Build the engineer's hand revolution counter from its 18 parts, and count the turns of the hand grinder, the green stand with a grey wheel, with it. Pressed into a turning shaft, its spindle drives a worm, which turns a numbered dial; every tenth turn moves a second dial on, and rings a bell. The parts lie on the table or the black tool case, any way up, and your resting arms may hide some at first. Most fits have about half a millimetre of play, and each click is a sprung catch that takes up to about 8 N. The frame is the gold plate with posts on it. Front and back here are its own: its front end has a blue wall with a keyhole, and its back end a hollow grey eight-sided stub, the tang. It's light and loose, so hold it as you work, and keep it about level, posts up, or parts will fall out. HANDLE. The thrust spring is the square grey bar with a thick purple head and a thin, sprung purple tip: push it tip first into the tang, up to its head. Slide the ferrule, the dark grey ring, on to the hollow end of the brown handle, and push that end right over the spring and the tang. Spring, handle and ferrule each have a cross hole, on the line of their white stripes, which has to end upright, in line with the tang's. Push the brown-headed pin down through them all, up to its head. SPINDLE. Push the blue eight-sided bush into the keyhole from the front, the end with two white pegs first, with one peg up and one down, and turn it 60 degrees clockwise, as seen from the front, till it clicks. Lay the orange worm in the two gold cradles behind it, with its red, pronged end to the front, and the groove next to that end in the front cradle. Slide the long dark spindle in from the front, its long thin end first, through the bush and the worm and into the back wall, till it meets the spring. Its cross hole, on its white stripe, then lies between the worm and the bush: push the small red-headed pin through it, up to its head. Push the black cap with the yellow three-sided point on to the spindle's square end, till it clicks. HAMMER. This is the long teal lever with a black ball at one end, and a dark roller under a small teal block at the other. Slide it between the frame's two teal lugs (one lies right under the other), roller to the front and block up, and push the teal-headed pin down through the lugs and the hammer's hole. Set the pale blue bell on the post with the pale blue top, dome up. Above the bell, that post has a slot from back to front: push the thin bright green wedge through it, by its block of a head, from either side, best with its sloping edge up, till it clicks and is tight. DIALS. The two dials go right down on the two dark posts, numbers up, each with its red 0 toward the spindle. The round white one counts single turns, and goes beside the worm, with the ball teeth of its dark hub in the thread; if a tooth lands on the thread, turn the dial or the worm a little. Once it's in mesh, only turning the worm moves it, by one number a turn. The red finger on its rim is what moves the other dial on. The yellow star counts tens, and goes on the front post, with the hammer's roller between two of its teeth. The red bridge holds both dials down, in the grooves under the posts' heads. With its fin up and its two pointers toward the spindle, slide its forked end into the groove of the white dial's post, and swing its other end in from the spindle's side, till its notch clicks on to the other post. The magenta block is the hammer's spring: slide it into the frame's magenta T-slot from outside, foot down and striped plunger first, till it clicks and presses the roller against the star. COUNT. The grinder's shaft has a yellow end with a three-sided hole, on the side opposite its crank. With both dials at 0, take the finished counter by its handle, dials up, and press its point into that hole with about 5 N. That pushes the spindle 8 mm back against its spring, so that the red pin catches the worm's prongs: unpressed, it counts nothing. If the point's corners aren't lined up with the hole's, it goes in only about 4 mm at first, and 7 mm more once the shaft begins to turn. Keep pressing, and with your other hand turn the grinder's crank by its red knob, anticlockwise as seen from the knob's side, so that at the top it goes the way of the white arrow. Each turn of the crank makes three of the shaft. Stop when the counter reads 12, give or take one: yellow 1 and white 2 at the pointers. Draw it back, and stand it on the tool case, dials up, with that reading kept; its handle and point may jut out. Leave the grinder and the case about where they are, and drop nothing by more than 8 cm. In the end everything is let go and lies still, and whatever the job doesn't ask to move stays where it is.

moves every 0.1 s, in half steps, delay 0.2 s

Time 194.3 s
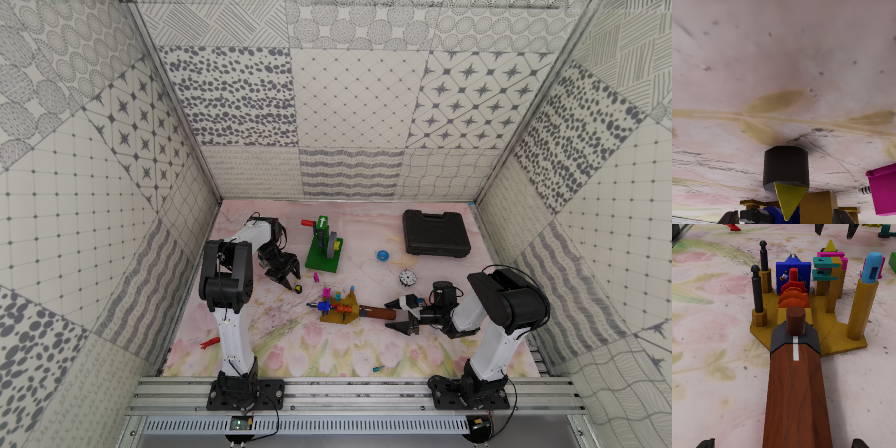C550 R549713333404525509510502599058 L473711358541587474554500584046

R482512515503508497500 L508524493
R482510515503506497500 L508524493
R482512513503506497500 L507524491
R481514512500506496500 L508526488
R486512514500506496500 L505520490
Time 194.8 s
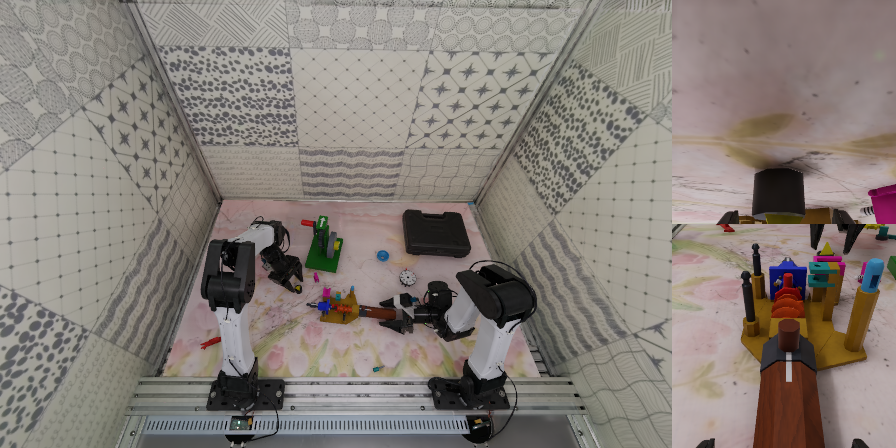C550 R545714334404524511511501599058 L475715358541588475554499584046

R490510514503506497500 L503516492
R495510515503506497500 L500510494
R496510512503504497500 L501510491
R496510512 L500510489
R495510510 L500510489
